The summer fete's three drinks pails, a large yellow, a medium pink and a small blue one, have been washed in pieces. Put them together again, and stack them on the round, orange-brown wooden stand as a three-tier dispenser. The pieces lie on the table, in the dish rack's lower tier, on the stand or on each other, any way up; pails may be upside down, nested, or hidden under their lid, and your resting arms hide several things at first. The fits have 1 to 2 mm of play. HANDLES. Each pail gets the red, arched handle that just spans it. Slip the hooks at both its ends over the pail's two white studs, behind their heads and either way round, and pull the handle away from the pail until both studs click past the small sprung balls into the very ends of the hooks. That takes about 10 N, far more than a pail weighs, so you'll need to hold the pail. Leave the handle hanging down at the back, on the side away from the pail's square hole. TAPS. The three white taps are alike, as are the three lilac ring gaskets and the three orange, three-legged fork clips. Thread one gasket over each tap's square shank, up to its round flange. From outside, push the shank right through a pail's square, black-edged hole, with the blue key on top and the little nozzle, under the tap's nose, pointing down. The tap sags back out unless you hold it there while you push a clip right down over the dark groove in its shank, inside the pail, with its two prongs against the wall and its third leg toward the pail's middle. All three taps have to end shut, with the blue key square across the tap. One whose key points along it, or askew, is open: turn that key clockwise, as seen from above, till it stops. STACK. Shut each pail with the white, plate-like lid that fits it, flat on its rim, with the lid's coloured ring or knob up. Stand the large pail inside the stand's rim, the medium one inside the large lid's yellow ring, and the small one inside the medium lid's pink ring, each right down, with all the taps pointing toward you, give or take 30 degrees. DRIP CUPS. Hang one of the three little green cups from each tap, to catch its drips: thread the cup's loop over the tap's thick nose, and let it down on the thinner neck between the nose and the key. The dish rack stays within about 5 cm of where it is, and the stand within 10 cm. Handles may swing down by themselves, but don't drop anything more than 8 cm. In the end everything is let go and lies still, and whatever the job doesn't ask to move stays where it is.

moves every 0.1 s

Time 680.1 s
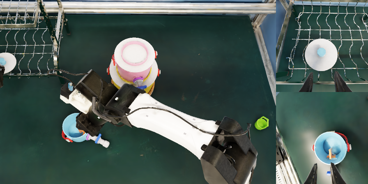C565 R466687311443582499544531584024 L393691359497570572600500504036

R501500497507477501500 L497495508503497502500
R501499497508474502500 L498495506503498502500
R502501497509472502500 L498495505503498502500
R502501496509472503500 L499495506503498502500
R502502495509471503500 L499496505502498501500
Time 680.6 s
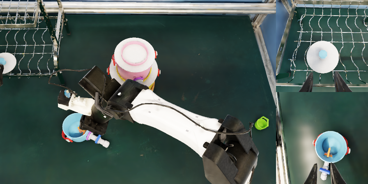C565 R468686311443582493518520596024 L392690360495568573600501506036

R502502495508471503500 L500498503
R502502495508471504500
R502504495508471505500
R503507494508471505500
R502509494507472505500
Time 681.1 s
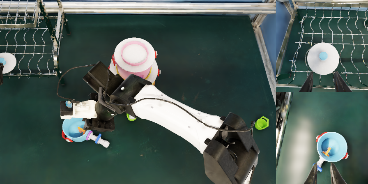C565 R470685310443581486480503598024 L392690361494567574600501507036

R502511493507472506500
R501513493507473506500
R501513493506474507500
R501513493502481505500
R499515492499487503500
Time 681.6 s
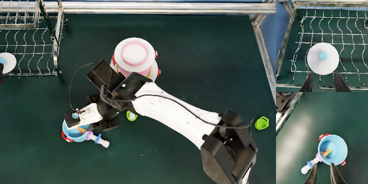C565 R471687310441579480454488588024 L392690361494568574600501507036

R498517492497492501500
R496518491496494500500
R495519492495495500500
R495517492494496500500
R496515493494497500500
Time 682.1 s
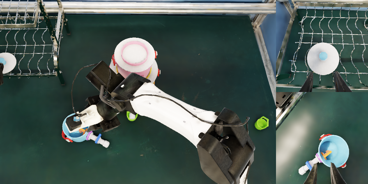C565 R471689310442579479450486585024 L392690361494568574600501507036

R497512493494498500500
R497511492494498500500
R498511492494498500500
R498511492493498500500
R499510493494499499500
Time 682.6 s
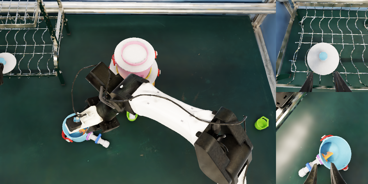C565 R470691309442578476448488585024 L392690361494568574600501507036

R499507495496499499500
R500502497
R500499498
R500499498
hold
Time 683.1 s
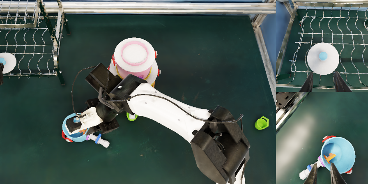C565 R470692308442577474448490585024 L392690361494568574600501507036

hold
R499504498 L501503507
R497509496 L501506514501500500500
R495514495 L501510520
R494516495500501499500 L500511521502499501500
R494512499 L498505516503499502500
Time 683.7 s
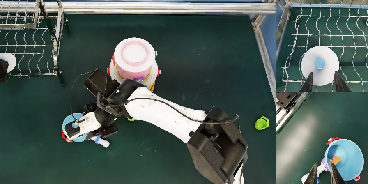C565 R469695305443577472446492584024 L394694366496569572600501505036

R493511501 L496501514503498502500
R493510502 L495499514503498502500
R494509503 L495498512503498502500
R494510502 L495502510503498501500
R495510503 L496503508502498501500
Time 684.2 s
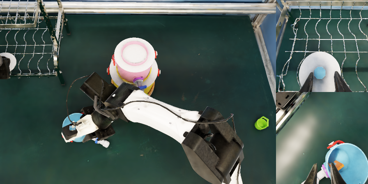C565 R467698304443577471446492584024 L393696370495568573600502505036

R494511503 L496503509502498501500
R494512502 L496501507502498501500
R494512502502502499500 L496498505502498501500
R495512503502502499500 L496497504502498501500
R497509504502502499500 L496497503502498501500
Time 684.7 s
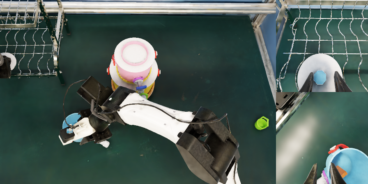C565 R465700303443577471446492584024 L393697371495568573600502505036

R498507505502503499500 L496498503
R499505506503503499500 L496498502
R499504505503502499500 L497499502
R500504505503502499500 L498499501
R500504505502502499500
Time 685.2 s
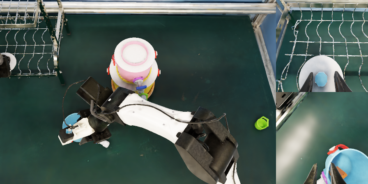C565 R464701303443577472447492584024 L392696372494567574600502506036

R500504504
R500503503
R500502502
hold
hold
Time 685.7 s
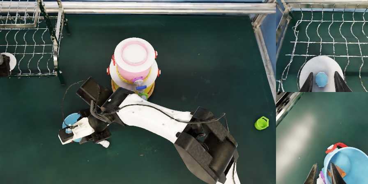C565 R464702304443578473448491585024 L392696372494566574600502507036

hold
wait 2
R500500500500500500475 L500501499500500500472
R501500500500500500475 L500501499500500500471
R501500500500500500492 L500501499500500500486
R501500500500500500495 L500501499500500500490
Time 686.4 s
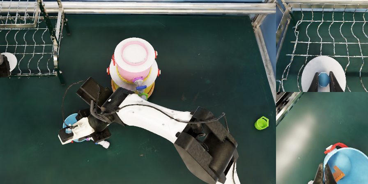C565 R464702304443578474448491585005 L392696372493566574600502507019

R501500500500500500495 L500501499500500500490
R501500500500500500495 L500501499500500500490
hold
hold
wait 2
R501495499 L501496498504500500490
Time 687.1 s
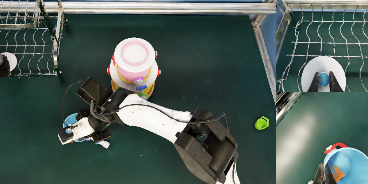C565 R464702304443578474448491585005 L392696372493566575600502507019

R501491500 L501490497508500500490
R501481499 L501486495512500500490
R501471499 L502481495515501499490
R500471500 L502477495518501499490
R498471502 L501473497520501499490
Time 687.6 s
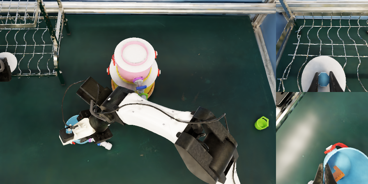C565 R466702303446579471448495585005 L393695370492555583600503508019

R495472504503500504495 L500469498522501499490
R493472505504500505495 L500465500523501499490
R493472506504500505495 L499461501525502500490
R493472506504500505495 L499457502526502501490
R493475505504500505495 L498456503525502501490
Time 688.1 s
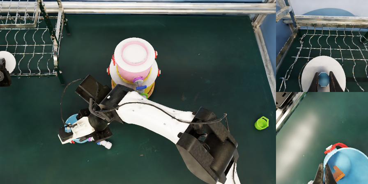C565 R466700303446579472448495585005 L393692367492539592600501508019

R495481503503500504495 L499458503524501501490
R497489501502500503495 L499466503518501501490
R499497500 L499475503512501501490
L499481493504502501490
R500503500 L500485481497502500490
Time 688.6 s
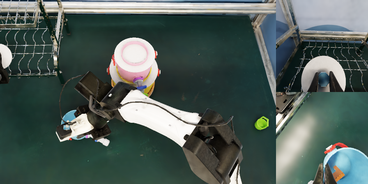C565 R464694304443578474448491585005 L393684367491523597600500509019

R500502500 L500484471493501500490
R500502500 L501480468491501501490
R500502500 L502484467489502501490
R500502500 L502494465485502500490
R500502500 L502504473487502500490
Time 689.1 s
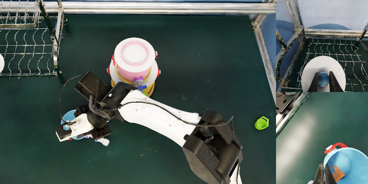C565 R464694304443578474448490585005 L393675357490529595600501510019

R500502499 L503506475487503500490
R501503499 L504507476487503499490
R501503499 L504503475488503499490
L504497481493503500490
L504497484494503500490
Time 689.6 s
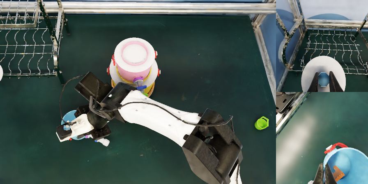C565 R464695304443578474448490585005 L393676349491542590600501509019

L503497487494503500490
L502495487495502501490
L502491488497502501490
L501488489498502502490
L501488490498502501490
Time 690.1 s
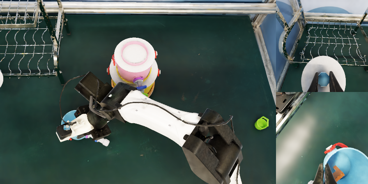C565 R464695304443578474448490585005 L394678344492548587600501509019

L501489491498502501490
L501488495
L501487498501503502490
L501485500502503502490
L500484501503502502490
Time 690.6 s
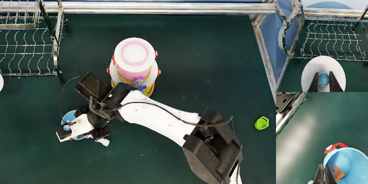C565 R464695304443578474448490585005 L394679342492552585600500509019

L500483501503502502490
L500483502503502502490
L500485502503502502490
L500490501
L501498500
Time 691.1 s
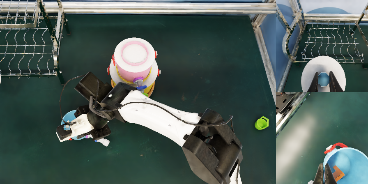C565 R464695304443578474448490585005 L394675342493549587600502507019

hold
hold
hold
hold
R503486508500505500495 L512487495498505500490
R506471515500510500495 L524473490497509501490
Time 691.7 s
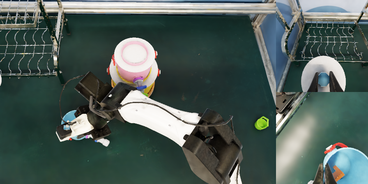C565 R464695304443578474449491585005 L394675342493550586600502507019

R511451523499516500495 L541458487495515502490
R516432532500521501495 L553454486493520502490
R521419536502524502495 L560462486488523501490
R526419533501525502495 L561474485484524501490
R532426525499526500495 L561482485482524501490
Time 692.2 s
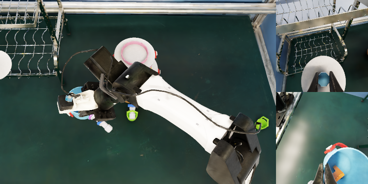C565 R468674314436576487469490595005 L412649341511550586598508483019

R535433521497526499495 L561486486481525502490
R539438520497527499495 L559489485481525503490
R541439521497528500495 L558489482482525503490
R540447522498528501495 L548494480484521503490
R538454523499526501495 L538499480486517502490
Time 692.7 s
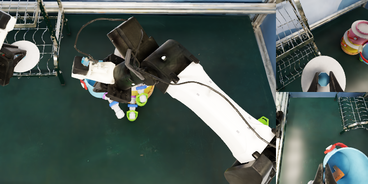C565 R481648323433574507503494600005 L438634338536561570585509449019

R531466520499522500495 L526507482487512502490
R528473525500521500495 L515512487489507501490
R527477529501522500495 L508514492491504501490
R527482538502523500495 L504514496493502500490
R526487545504524499495 L503511499495502500490
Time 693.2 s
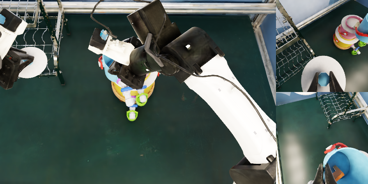C565 R490641331436575520525496597005 L442634335540567563582506443019

R518491537504518499495 L503509500496501500490
R514499537503516498495 L503508500497501500490
R511504537503515498495 L503507501
R512505538503515498495 L502505500
R512503537504514499495 L501504500
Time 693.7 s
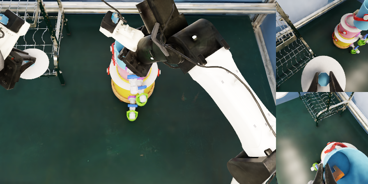C565 R496640341442575531542495590005 L442635335540568561581505442019

R509500534504511499495 L501503500
R505498530504509499495 L500503500
R504498527503508499495 L500503500
R504501522502507498495 L500503500
R505505518500506497495 L500503500
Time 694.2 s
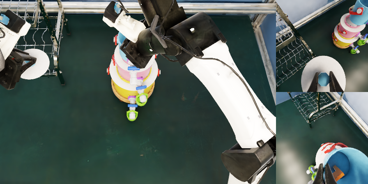C565 R497641348445575537550494586005 L443636335540568561581504441019

R504508516499505495495 L500502500
R503510514498504495495
R504510513498503495495
R505508510499503495495
R505505509500503496495
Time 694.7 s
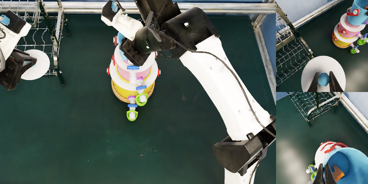C565 R496643350448578534551496586005 L443636334540569560581504441019

R505502509501503497495
R504502510502503498495
R504502511502503498495
R503503510502503498495
R502502508
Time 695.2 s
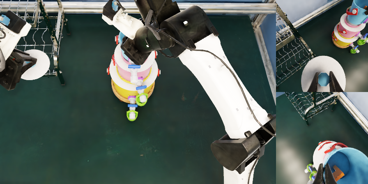C565 R497644351451580536552494585005 L443636334540569560581504441019

R501500504
R500497502
R499497501
R499497501
R499498501
R499498501
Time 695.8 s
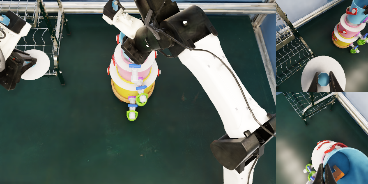C565 R498644352452580537553493584005 L443636334540569560581504441019

R499498501
hold
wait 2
R501502500
R501506501
R501510500
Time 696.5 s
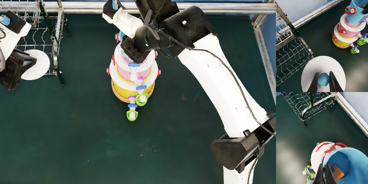C565 R497644353451579538553493584005 L443636334540569560581504441019

R502511498
R502504496
R503505494
R503508493
R503510493
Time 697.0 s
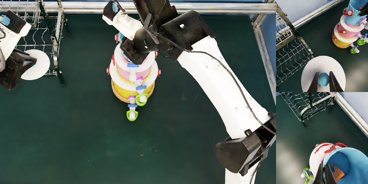C565 R497647354451578539554492584005 L443636334540569560581504441019

R504510493497499498495
R503510493497499498495
R504510493496499497495
R504510493496499497495
R504510493496499497495
R504510493496499497495
R504510493496499498495
R504510493496499498495
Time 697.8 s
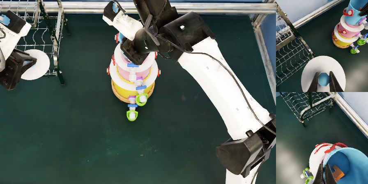C565 R497647354450577540553491584005 L443636335540569561581504441019

R504510493496500498495
R503509494496500497495
R503509494496500497495
R503508495496500498495
R502508495496500498495
R502508495496500498495
R502508495496500498495
R502508495497500498495
R502507495497500498495
R502507496497500498495
R502507496497500498495
R502507496497500498495
R502507496497500498495
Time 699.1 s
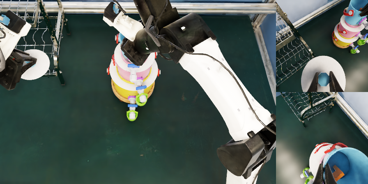C565 R497647354450577539553491584005 L443636335540569561581504441019

R502507496497500498495
R501507497497500498495
R501506498
R501506498
R500506499
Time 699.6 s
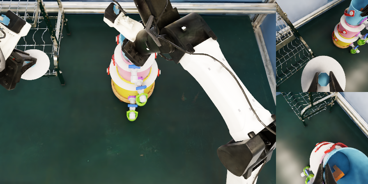C565 R498647353450578539553492585005 L443636335540569561581504441019

R500506499
R500506499
R500506500
R500506500
R499505501
R499505501
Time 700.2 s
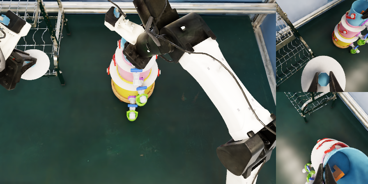C565 R499649351452580535552493585005 L443636335540569561581504441019

R496498506503501502495
R496497506503501502495
R496498507503501502495
R499499504501501501495
R501500500500500500495
R500499500500500500523
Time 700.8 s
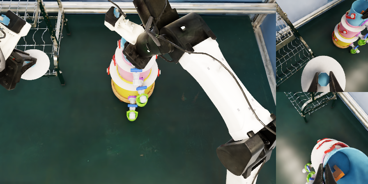C565 R499650351453581535552494585008 L443636335540569561581504441019

R500500500500500500523
R498497502502500501516
R492484513509500505500
R488475519513500508500
R488473521514500508500
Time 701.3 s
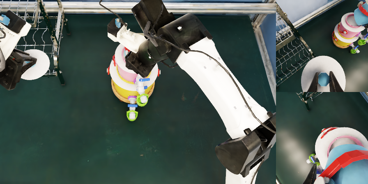C565 R502656346459588525552500585026 L443636335540569561581504441019

R492467517514500508500
R496460513514500508500
R502450507513500508500
R508441503514500508500
R506446505514500508500
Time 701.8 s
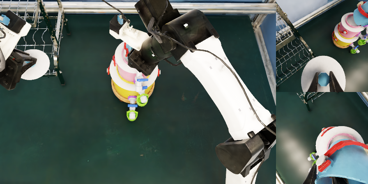C565 R504651345459588526553500585026 L443636335540569561581504441019

R503457508513499507500
R498464509513499507500
R496466511513498508500
R495469512513499508500
R494468513513499508500
